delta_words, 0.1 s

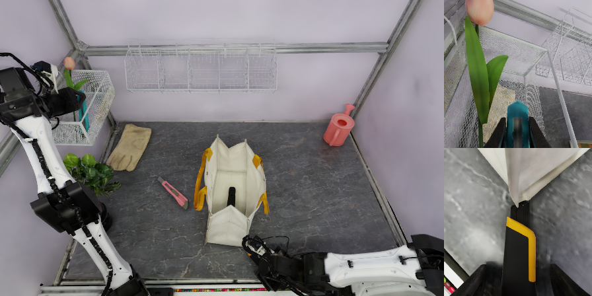R 135 851 212, -36 86 36, 71 0 70, 68. L -450 499 613, 17 47 87, 95 -32 -1, 24. Camera 866, 0 77 63, 100 0 0

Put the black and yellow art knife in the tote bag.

R right 4 down 3 near 1 tipnear 1 ccw 1 tipright 1 open 1 L left 1 up 4 near 1 ccw 1 close 24
